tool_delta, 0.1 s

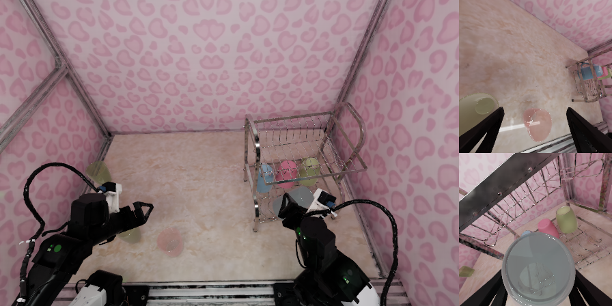R 190 643 347, -1 26 96, 87 49 -12, 73. L -301 681 336, 33 65 68, 87 -49 5, 93. Camera 875, -2 76 64, 100 2 0

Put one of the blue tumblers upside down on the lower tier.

R494524507494497484460 L486467497517488511501
